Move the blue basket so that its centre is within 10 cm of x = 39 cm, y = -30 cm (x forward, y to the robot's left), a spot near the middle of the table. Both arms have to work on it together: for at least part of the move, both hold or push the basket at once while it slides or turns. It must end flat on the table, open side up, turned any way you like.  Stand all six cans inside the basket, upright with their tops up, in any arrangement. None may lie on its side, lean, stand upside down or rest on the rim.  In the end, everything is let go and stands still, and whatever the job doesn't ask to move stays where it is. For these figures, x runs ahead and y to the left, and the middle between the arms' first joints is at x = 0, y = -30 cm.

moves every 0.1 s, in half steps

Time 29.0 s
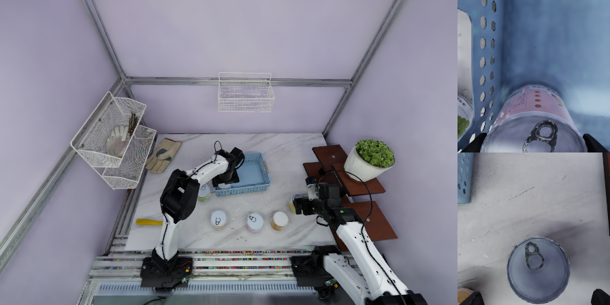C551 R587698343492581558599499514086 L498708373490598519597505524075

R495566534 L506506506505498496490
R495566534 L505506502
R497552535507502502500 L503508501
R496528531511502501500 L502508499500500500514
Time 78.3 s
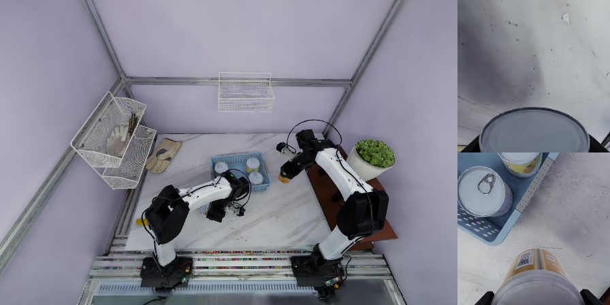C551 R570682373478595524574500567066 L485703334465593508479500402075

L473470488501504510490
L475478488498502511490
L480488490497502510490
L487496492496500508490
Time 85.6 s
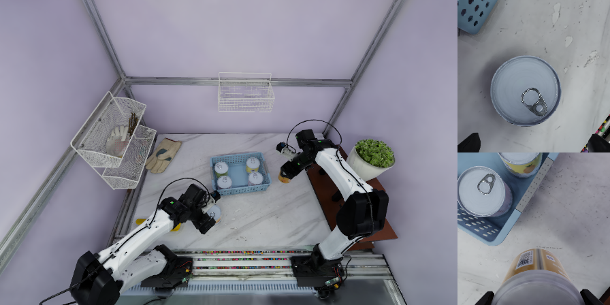C551 R570683373478595524575500567066 L481698326534590526562499422088

L519472525516500486500
L515478518511500490500
L510488511506500494500
L506494504
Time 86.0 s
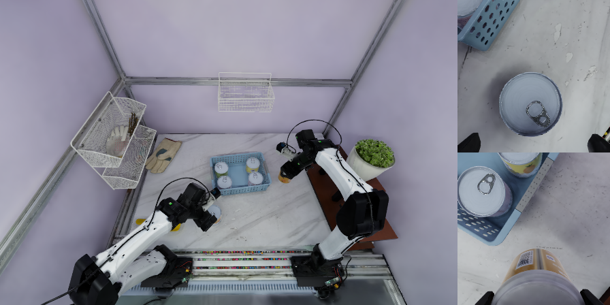C551 R570683373478595524575500567066 L482695328538587532563501422088

L503496503
hold
hold
hold
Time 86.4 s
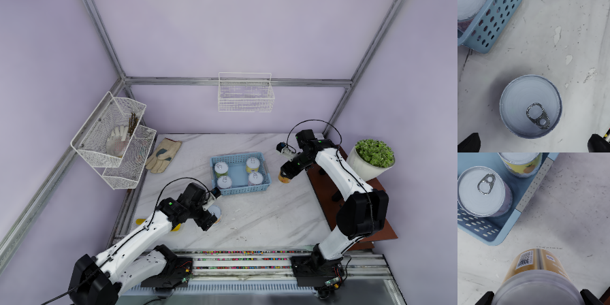C551 R570683373478595524575500567066 L483695328539587532563501422088

L498496507
L494492515
L494492515
L498492511
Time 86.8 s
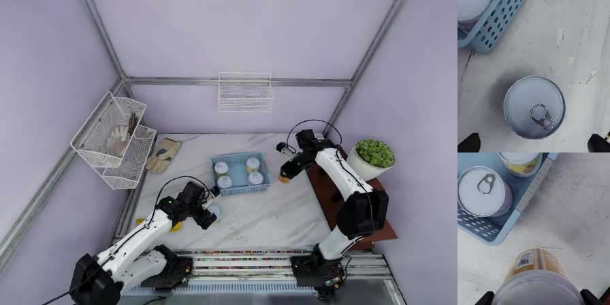C551 R570683373478595524575500567066 L482695330539586532563500423088

L500494506
L499496504
L499496504
L499494504
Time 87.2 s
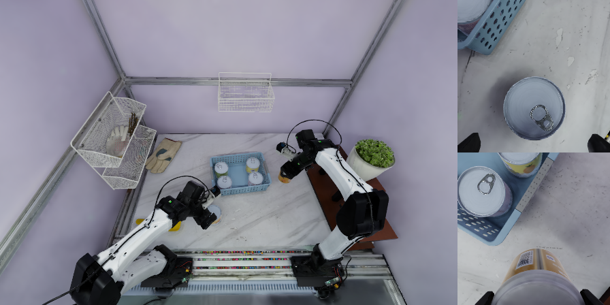C551 R570683373478595524575500567065 L482694330539586532563500422088

L503508508
L508522510
L515548514
L523570517
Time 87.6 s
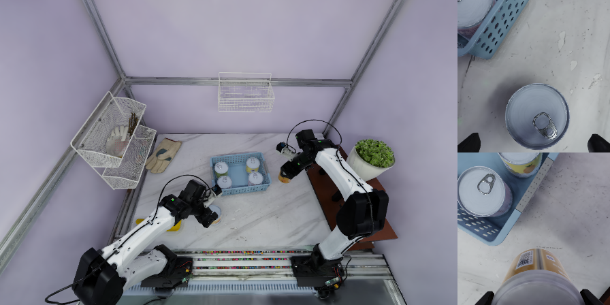C551 R570683373478595524575500567065 L484697332539587531562500422088

L520580514
L520570514
L516544516506498498500
L513528514508498497500
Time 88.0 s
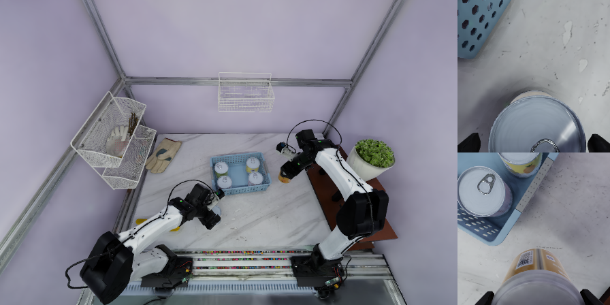C551 R570683373478595524575500567065 L486707333538588529562499421088

L505518509506498498500
L501516502
L497516497
L496516495
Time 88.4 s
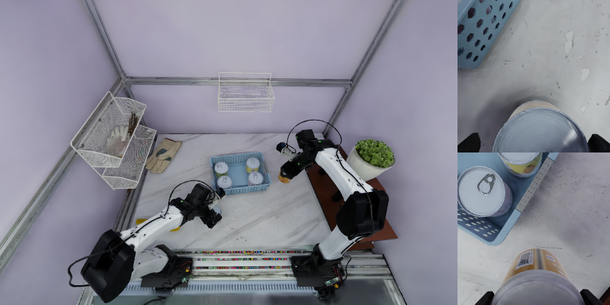C551 R570683373478595524575500567065 L487707335540586532561500421088

L494518494
L493518492
L494516494498498505473
L497508497499498503473
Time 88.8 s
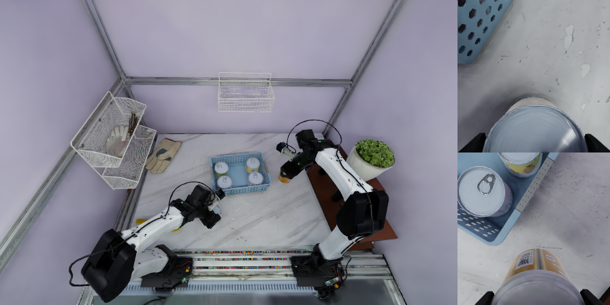C551 R570683373478595524575500567065 L487709334540586531561500421076

L498504501501498502485
L498504501501498502488
L497504499501498502488
L497504499501500502487
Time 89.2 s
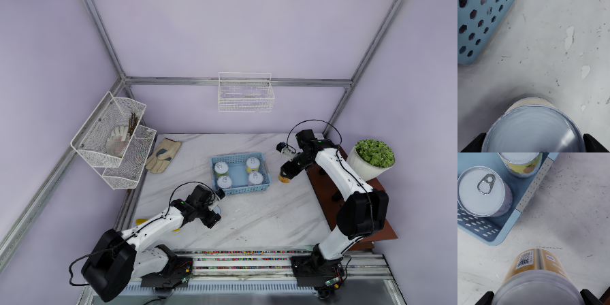C551 R570683373478595524575500567065 L487709334540586531562499422075

L497504499
L497504499
L497486499
L496470499
L500428506
L505388513501498502490
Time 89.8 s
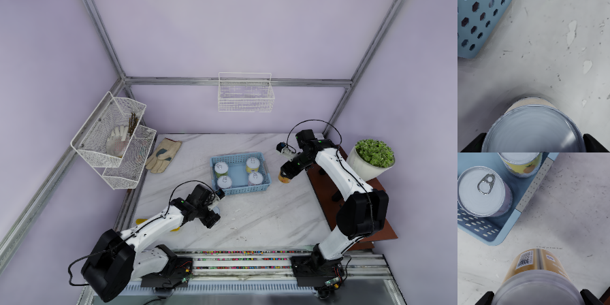C551 R570683373478595524575500567065 L486708333537588530563500422075

L517350532503496497490
L528334543508494493490
L533368552504494494490
L533410554499494496490
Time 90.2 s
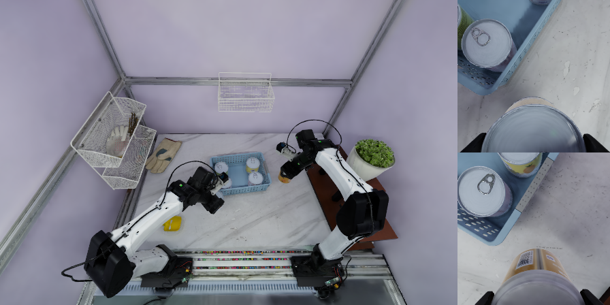C551 R570683373478595524575500567065 L490686342537587534565502424075

L533440558496494499490
L538454567499494496490
L544452578504494494490
L549454587507494491490
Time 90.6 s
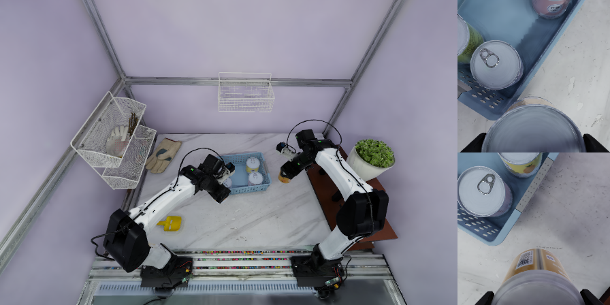C551 R570683373478595524575500567065 L496684351533590530566501425075

L537456565507496491490
L536460568509494490490
L538460574509494489490
L548460591511494488490
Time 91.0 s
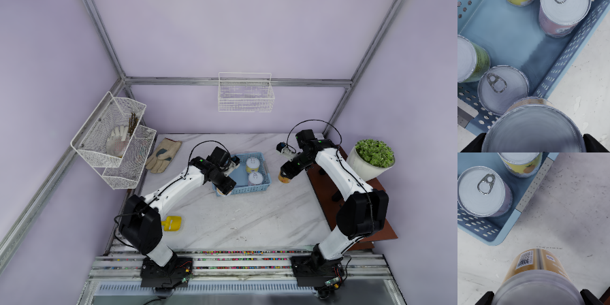C551 R570683373478595524575500567065 L502685360532590530568501426075

L538460574511494488490
L536460574511494490490
L538458580511494490490
L549458597511494490490
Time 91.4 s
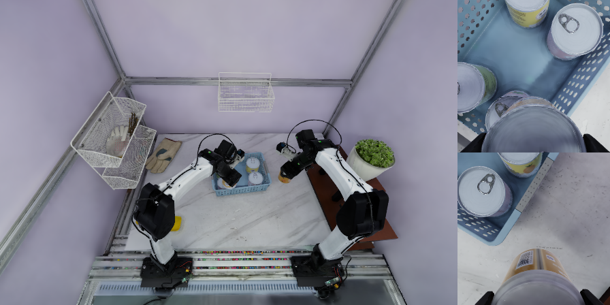C551 R570683373478595524575500567065 L508686370531590531569501428075

L534462575511494490490
L527468567507494491490
L523468560507494491490
L531464570509494490490
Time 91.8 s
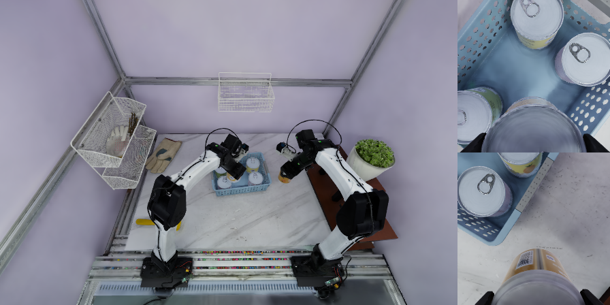C551 R570683373478595524575500567065 L513687379531590532571501429075

L527468565509496490490
L520466550507496491490
L514464542507496491490
L513464538507496491490
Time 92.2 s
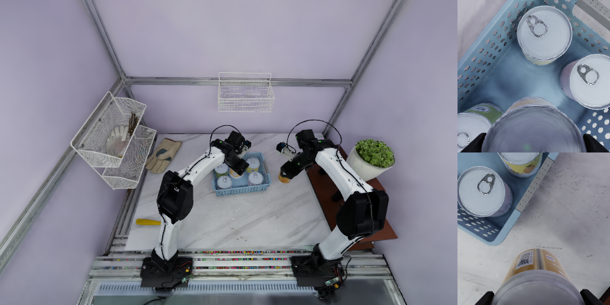C551 R570683373478595524575500567065 L516689385530589533571501430075

L512464536507496491490
L511464537507496491490
L510466535507498491490
L509464533507498491490
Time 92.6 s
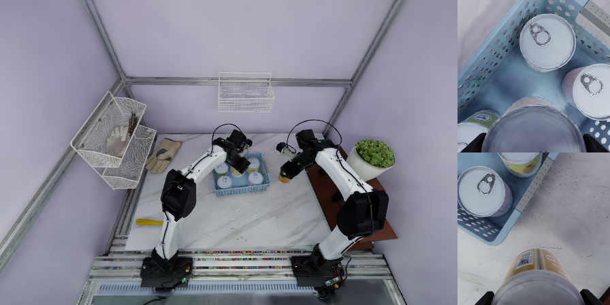C551 R570683373478595524575500567065 L517690388530589533572501431075

L509464533507498491490
L508462529507498491490
L506460523507498491490
L503460520507498491490
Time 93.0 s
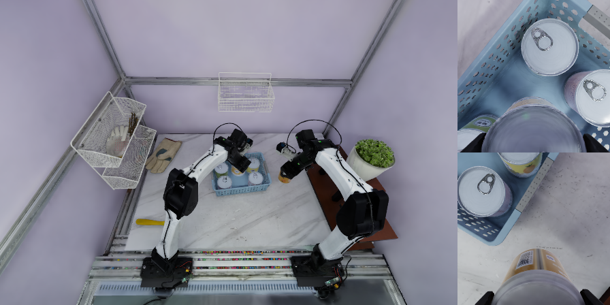C551 R570683373478595524575500567065 L518690389530590533572501431075

L502458518509498490490
L503458520509498490490
L505458520509498490490
L504460518509498490490
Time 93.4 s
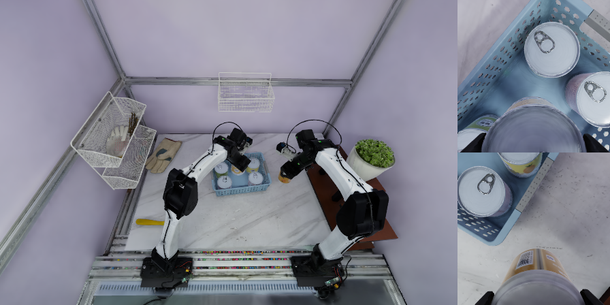C551 R570683373478595524575500567065 L518689391531589534573501431075

L505468513506500492490
L506480504504500494490
L506484500
L506492498
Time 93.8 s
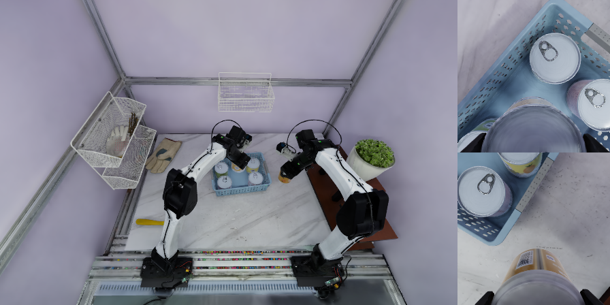C551 R570683373478595524575500567065 L518687392532588536573501432075

L505492496
L503492497
L503492497
L501494497
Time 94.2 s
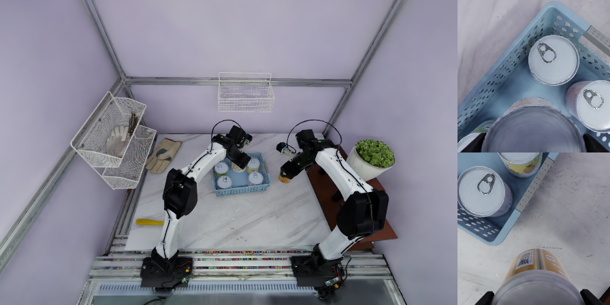C551 R570683373478595524575500567065 L518686392533587536573501432075

L501494496
L499494496
L499496496
L499496496
L499500498
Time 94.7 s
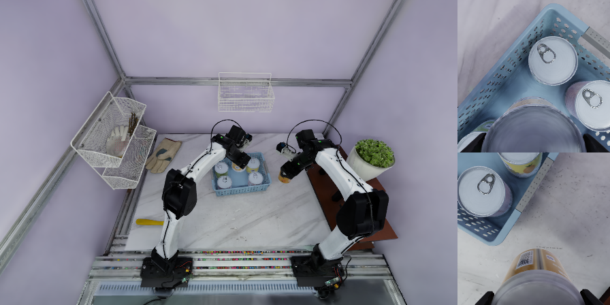C551 R570683373478595524575500567065 L518685392533587537573501432075

hold
L498504501
hold
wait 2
L500512500
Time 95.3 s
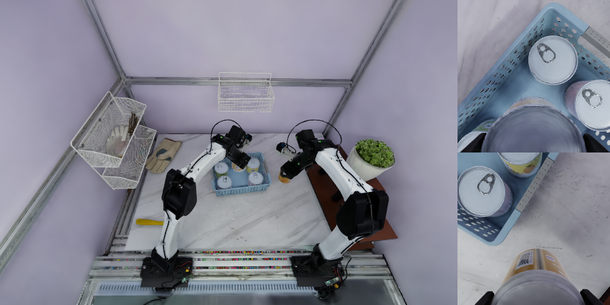C551 R570683373478595524575500567065 L518685392533587537573501432075

L501526502
L501550502
L501566504500502500490
L502572512
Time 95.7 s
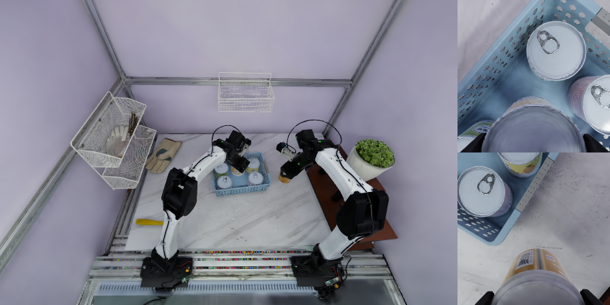C551 R570683373478595524575500567065 L517694391532588535573500432075

L503570522
L505554545505504496490
L499550564504506499490
L496554561
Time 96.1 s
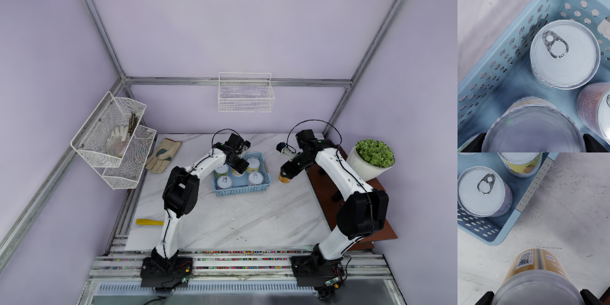C551 R570683373478595524575500567065 L518699395534587536573500431075

L497558546
L499552522
L506544511498506501490
L508542510
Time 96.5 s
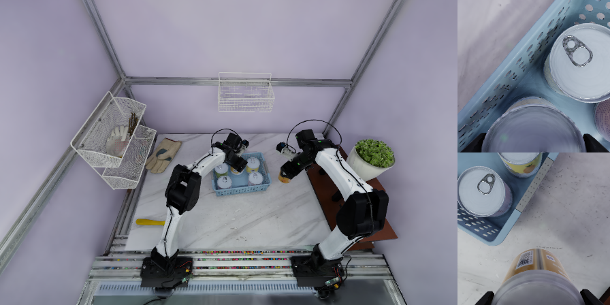C551 R570683373478595524575500567065 L517702399534586537572501431075

L506546506
L503550503495504504490
L500554500493504505490
L499554498493504505514
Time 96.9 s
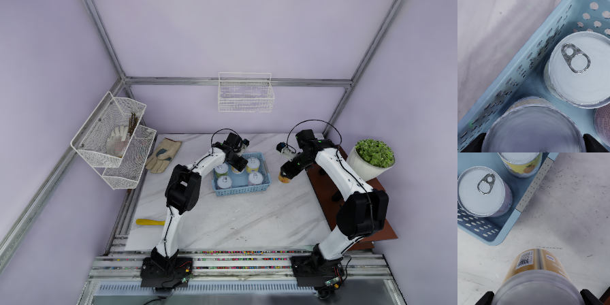C551 R570683373478595524575500567065 L517702400536585539572501431075

L499554498493504505511
L499552498491502505508
L495558491488502508500
L492560488486502509500
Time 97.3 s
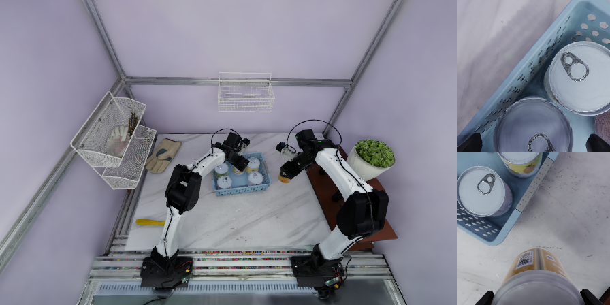C551 R570683373478595524575500567065 L518701401537583541572502430085

L492560488486502509500
L492550488488502508500
L492530490491500505500
L494498494
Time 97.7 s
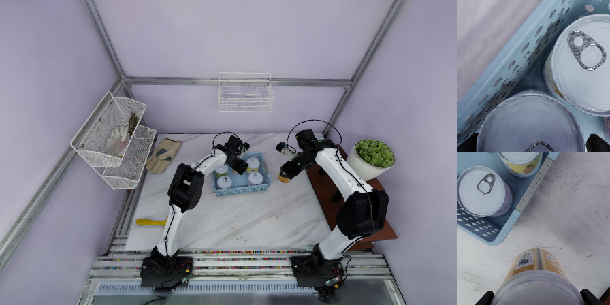C551 R570683373478595524575500567065 L518708400535587536571501430085

L497474497
L497444499
L501410504
L502404506
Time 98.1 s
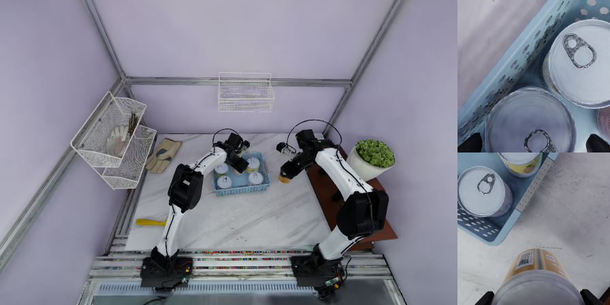C551 R570683373478595524575500567066 L518703400534587535571500430085

R488498502 L492400496504494499500
R476496504500498500490 L481404483500488500500
R466494505 L476394479500484500500
R472494505 L478398486504484499500
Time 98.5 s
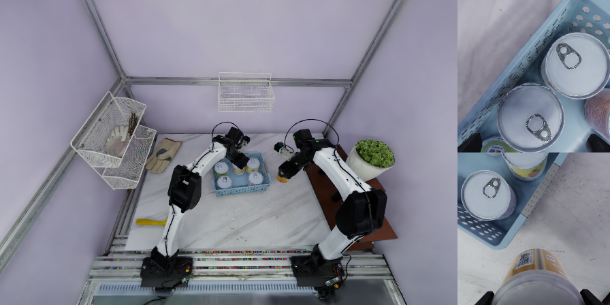C551 R567682374478595524573500568066 L517695399532589533573499431085

R454492507500498500490 L459408478508482497500
R437492509500496500490 L435426465508482497500
R415490512 L415440455506478500500
R435492508 L433444479510482499500
